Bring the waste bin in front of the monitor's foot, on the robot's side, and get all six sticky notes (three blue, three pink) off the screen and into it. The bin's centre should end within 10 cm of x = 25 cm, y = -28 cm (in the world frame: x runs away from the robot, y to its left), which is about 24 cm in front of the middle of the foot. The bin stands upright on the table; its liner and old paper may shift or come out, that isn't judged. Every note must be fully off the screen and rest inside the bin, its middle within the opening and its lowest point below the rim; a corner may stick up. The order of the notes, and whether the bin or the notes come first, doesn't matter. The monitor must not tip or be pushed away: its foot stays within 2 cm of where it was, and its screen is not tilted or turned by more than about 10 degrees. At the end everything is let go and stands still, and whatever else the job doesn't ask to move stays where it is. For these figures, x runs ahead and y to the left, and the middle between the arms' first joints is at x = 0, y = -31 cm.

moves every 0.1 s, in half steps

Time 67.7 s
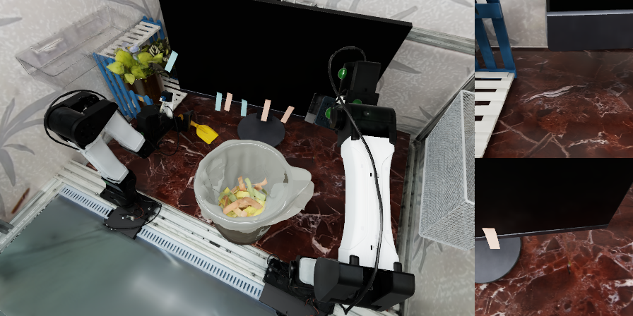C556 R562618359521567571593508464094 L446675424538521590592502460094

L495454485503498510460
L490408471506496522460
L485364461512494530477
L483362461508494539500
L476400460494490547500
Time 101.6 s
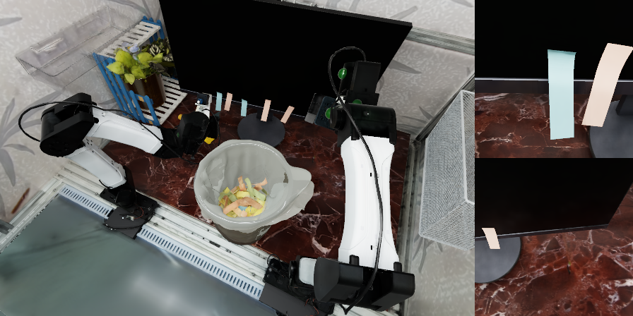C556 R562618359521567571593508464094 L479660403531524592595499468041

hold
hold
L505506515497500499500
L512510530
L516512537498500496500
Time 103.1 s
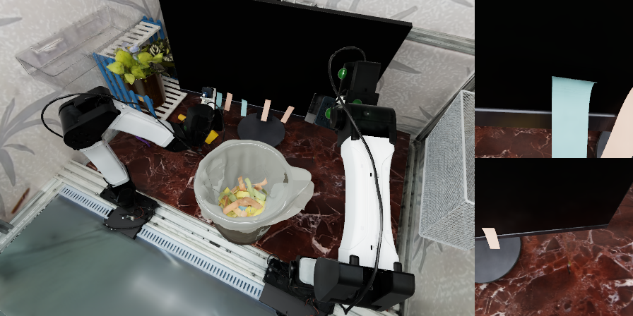C556 R562618359521567571593508464094 L481663414529524593596497471041

L508502503
L507500501
L507500501
L506502499
L504502500
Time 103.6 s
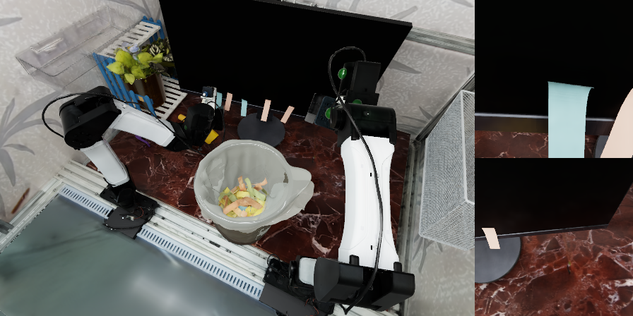C556 R562618359521567571593508464094 L482663414530524593595497470041

L504502500
hold
hold
hold
hold
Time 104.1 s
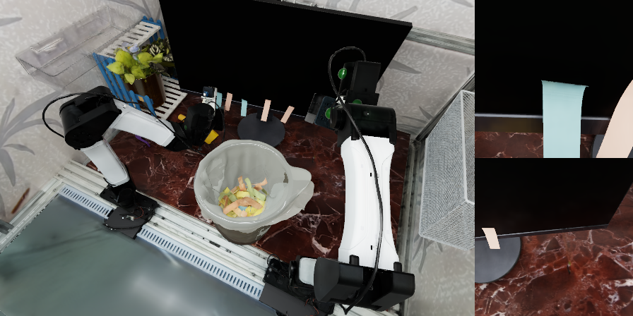C556 R562618359521567571593508464094 L483663414531524592595496469041

hold
L499502503500500500467
L500502504500500500467
L500502504500500500484
L500502504500500500493
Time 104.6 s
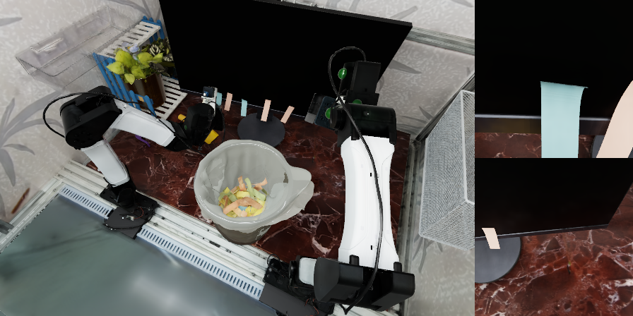C556 R562618359521567571593508464094 L483663414532524592595496468017

L500502504500500500493
L500502504500500500493
hold
hold
hold
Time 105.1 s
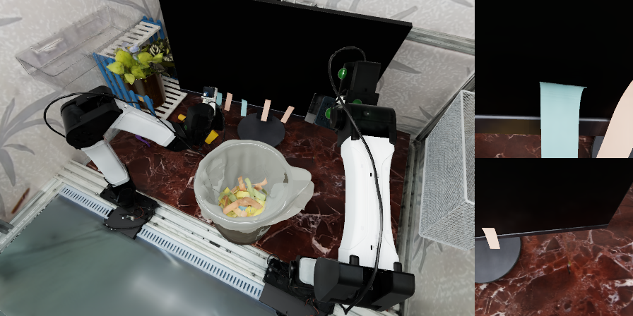C556 R562618359521567571593508464094 L483663414532524592595496468017

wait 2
L492490484
L486480467
L489458441493504504490
L491440422487508506490
L507424410478518511490
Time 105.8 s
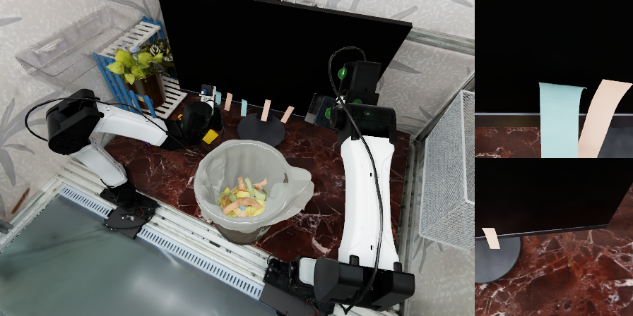C556 R562618359521567571593508464094 L483658409534525590594496466017

L515426412471524519490
L516446414463530529490
L516470410459536538490
L512488403457538543490
L509492395458540545490
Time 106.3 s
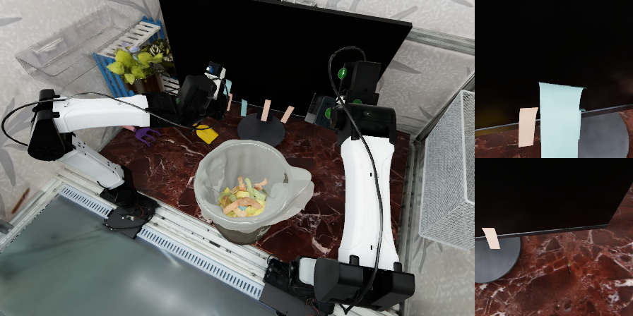C556 R562618359521567571593508464094 L491636395549543576585495448017

L506494390460540546490
L504500386463542547490
L497508385466540548490
L491510386469538546490
L485514405475530539490
